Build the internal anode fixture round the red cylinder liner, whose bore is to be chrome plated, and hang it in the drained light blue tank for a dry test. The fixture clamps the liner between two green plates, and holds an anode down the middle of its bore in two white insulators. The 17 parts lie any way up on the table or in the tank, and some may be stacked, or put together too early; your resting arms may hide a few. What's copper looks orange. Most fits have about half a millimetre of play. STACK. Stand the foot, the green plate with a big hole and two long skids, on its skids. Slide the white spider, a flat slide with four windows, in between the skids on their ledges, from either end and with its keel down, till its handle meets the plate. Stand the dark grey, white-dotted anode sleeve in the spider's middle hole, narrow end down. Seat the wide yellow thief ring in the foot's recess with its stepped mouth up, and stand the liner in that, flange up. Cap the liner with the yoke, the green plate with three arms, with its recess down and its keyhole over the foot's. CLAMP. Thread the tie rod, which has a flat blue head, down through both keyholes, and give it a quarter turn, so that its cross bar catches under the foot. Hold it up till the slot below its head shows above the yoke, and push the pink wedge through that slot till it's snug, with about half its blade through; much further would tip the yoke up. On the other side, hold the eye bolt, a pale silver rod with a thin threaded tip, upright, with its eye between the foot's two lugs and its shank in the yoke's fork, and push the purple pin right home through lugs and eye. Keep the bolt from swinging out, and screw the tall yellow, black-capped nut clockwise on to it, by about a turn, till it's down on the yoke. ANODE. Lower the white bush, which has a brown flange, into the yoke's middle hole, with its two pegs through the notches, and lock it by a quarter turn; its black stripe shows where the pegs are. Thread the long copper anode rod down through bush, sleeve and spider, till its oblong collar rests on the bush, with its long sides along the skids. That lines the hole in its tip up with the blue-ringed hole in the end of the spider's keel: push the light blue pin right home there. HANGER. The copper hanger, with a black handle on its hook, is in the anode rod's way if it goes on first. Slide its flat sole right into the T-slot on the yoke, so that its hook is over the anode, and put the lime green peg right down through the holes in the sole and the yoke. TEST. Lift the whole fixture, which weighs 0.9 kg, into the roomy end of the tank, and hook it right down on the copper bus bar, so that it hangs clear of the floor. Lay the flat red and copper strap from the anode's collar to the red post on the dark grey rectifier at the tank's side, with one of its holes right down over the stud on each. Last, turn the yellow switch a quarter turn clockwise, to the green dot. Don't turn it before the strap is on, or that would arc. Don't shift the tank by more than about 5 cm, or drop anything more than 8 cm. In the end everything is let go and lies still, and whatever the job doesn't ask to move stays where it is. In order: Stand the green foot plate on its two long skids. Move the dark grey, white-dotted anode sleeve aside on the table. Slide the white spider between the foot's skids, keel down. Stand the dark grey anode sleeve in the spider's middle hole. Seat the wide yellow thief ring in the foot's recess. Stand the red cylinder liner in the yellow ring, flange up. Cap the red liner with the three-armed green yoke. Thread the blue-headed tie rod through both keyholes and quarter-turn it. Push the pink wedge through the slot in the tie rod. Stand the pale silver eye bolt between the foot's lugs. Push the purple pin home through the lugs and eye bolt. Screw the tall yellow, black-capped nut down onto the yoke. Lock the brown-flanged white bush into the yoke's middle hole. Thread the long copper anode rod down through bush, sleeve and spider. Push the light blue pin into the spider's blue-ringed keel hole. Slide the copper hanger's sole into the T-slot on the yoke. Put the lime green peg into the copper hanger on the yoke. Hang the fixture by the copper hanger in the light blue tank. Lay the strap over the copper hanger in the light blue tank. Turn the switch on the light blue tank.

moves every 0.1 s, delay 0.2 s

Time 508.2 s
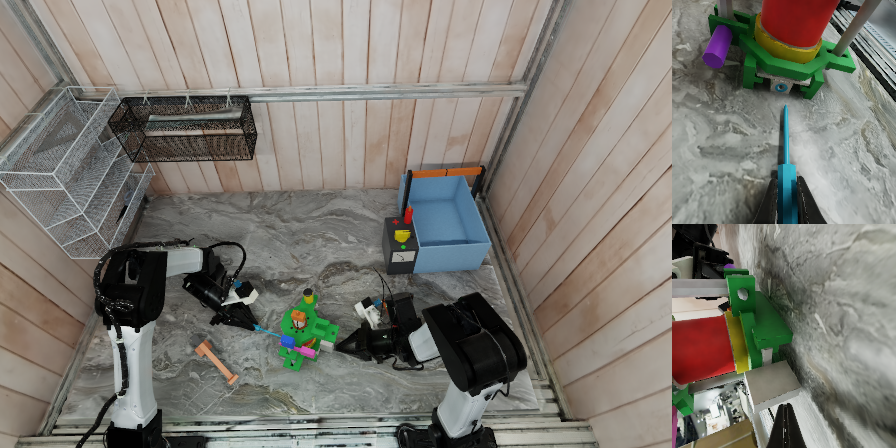C551 R495719333410544503544590498000 L442723347576551460472471409012

L503495502502498497490
L502495502
L502495502
L501495501
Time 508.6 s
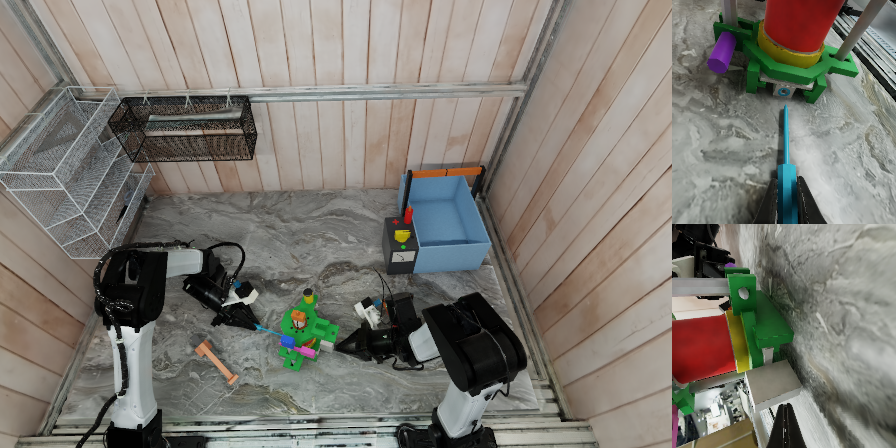C551 R495719332410543503543590498000 L443723347578549462473473408012

L501495501
L501495500
L501496499
L501496499
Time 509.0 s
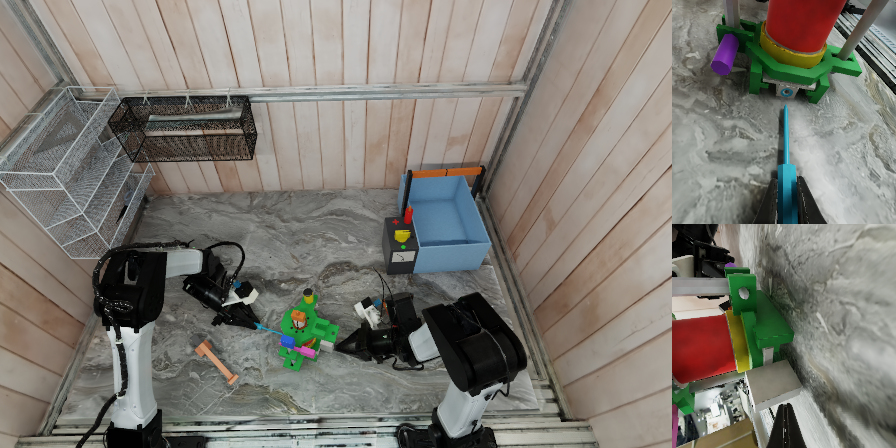C551 R495719332410543503543590499000 L443723348579550463473475407012

L500497499
L500497498
L500498498
L500498499
